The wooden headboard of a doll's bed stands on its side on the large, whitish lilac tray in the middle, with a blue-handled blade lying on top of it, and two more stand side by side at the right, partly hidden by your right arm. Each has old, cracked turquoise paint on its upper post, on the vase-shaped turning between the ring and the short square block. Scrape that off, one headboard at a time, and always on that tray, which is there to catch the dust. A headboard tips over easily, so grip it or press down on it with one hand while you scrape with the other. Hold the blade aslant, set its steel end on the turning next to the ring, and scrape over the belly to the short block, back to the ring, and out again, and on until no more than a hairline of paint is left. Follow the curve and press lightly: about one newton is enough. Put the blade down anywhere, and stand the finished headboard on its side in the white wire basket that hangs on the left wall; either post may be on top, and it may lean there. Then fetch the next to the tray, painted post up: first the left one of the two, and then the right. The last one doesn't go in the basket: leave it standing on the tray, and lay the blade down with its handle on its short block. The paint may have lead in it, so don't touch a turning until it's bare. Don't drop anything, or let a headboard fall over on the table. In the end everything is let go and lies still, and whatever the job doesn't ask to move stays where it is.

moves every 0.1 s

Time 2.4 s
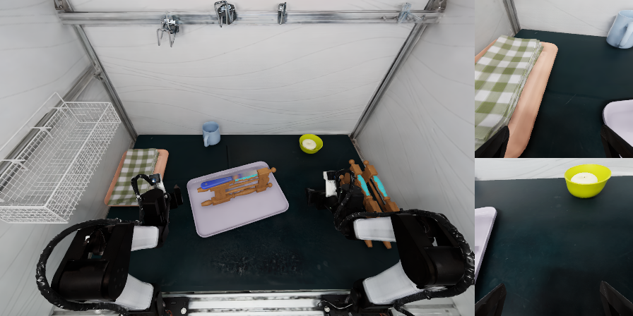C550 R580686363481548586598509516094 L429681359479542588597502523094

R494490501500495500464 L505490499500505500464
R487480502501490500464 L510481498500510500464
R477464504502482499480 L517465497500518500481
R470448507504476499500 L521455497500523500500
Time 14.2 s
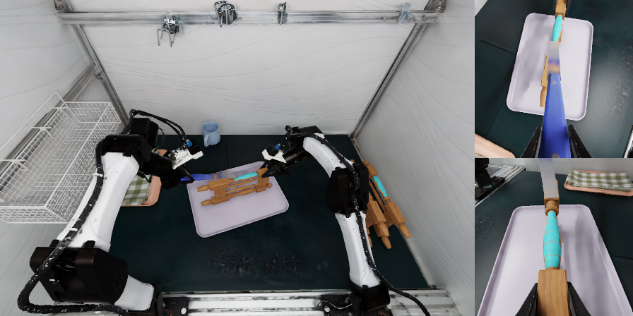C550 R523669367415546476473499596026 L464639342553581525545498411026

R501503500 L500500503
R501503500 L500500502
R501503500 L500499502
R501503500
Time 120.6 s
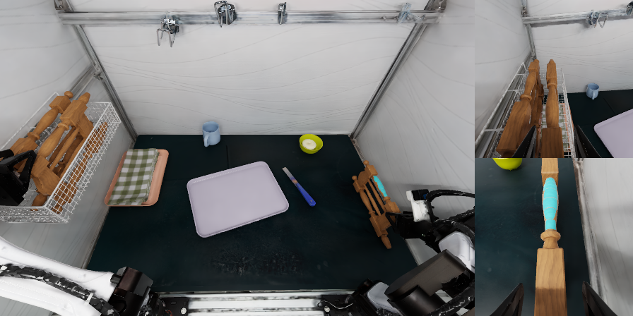C550 R634670327498565576600500503049 L397578315500517599600508499042

R500499500500500500460 L515500503501502500520
R500499500500500500460 L525500504501504501511
R500499500500500500475 L533499505501505502500
R500499500500500500475 L538498506502506502500
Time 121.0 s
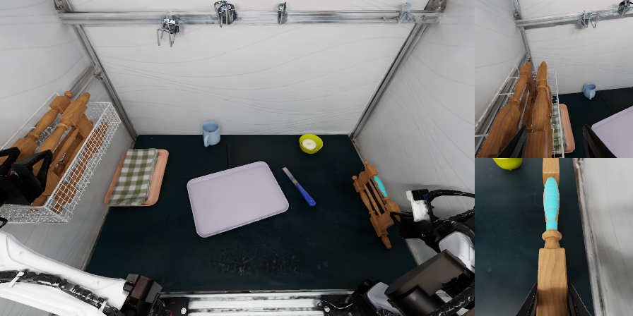C550 R634670327498565576600500503026 L404577316503516599599512495057

R500499500500500500475 L539500507502506502500
L539502507501506501500
L538501508501506501500
R499485500502500500490 L536504509501506501500
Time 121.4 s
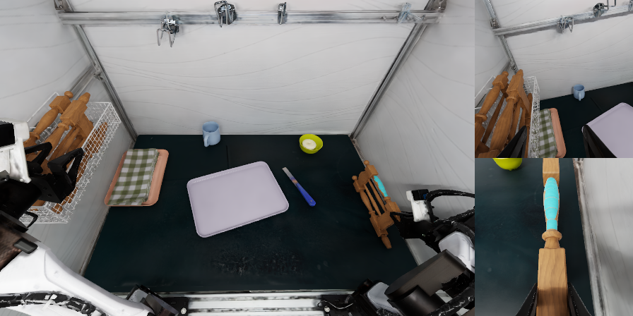C550 R634670327498565576600500503026 L419577318512515598598516486057

R498471500504500500490 L534507510501506500500
R495457501506499500490 L528509510500506500500
R496445504509498499490 L520511511500505499500
R495439507512497498490 L516512510499504499500
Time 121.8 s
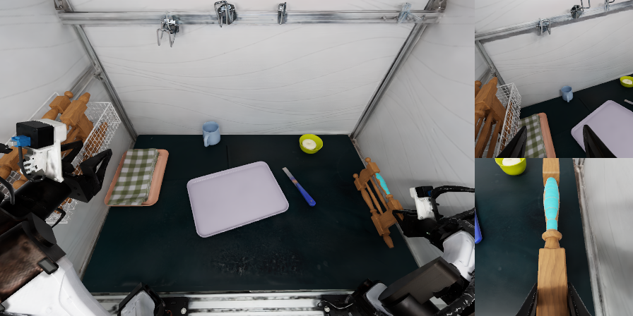C550 R632662326498565576600500503026 L431580320522515596595518476057

R482445511512491500490 L516515510499506499500
R469453514512486502490 L518515510499507500500
R465461515510484502490 L515515509500507500500
R458470517509480502490 L514517510500508499500
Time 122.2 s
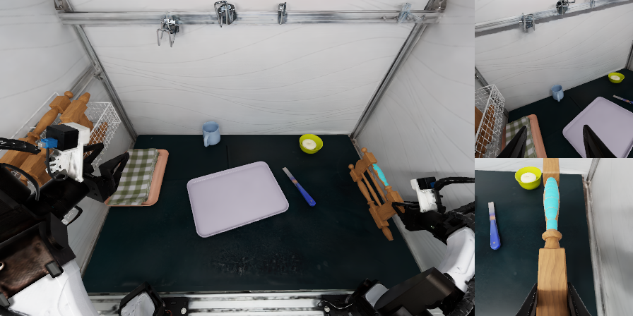C550 R625653328491562578599501511026 L437585323531516594593517466057

R456475517509478500490 L513518510500508499500
R462479516509480500490 L513516509500508499500
R461480516509479499490 L513516508500509499500
R459480517509479499490 L514517508500510500500
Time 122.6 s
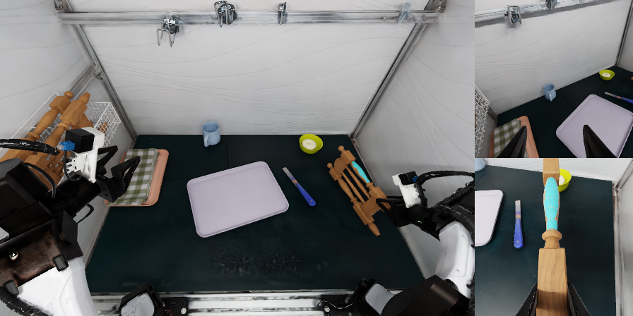C550 R612652331475562575596503529026 L440591326539518590590515459057

R463480517509480499490 L514516507500510500500
R462480517509480500490 L516518507500511500500
R461480518509479500490 L517519508500512499500
R465481518509481500490 L515518508500512499500
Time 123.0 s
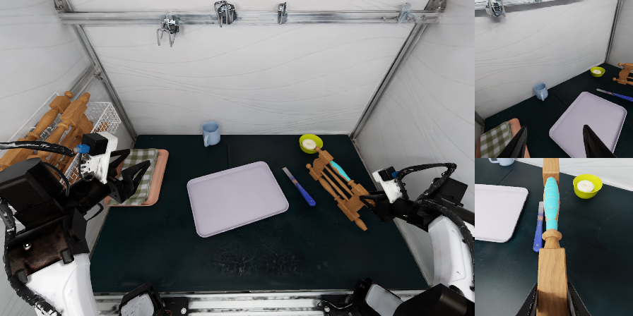C550 R599652334462562569588502547026 L444597328547519586586513450057

R463482519509480501490 L516519509500513499500
R462484520509480502490 L517519509500513500500
R467482520509481502490 L517518507501512500500
R464481521510480502490 L517518507501513500500
